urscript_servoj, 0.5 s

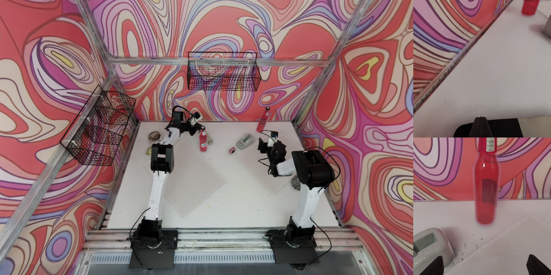R joints 4 117 44 61 6 1, 505 -288 93, 98 -3 -20, -3 -100 0, 78. L joints -7 162 141 -18 50 36, 643 108 58, 41 -82 -40, -90 -43 -4, 0. Camera -130 82 883, 64 -1 -77, -1 -100 1
servoj([0.0644, 2.0486, 0.7743, 1.0679, 0.1021, 0.0200]) # right
rq_move(42) # right
servoj([-0.1164, 2.8280, 2.4586, -0.3208, 0.8778, 0.6220]) # left
rq_move(255) # left

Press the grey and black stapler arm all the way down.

servoj([-0.1193, 2.8472, 2.4474, -0.3529, 0.8575, 0.6196]) # left
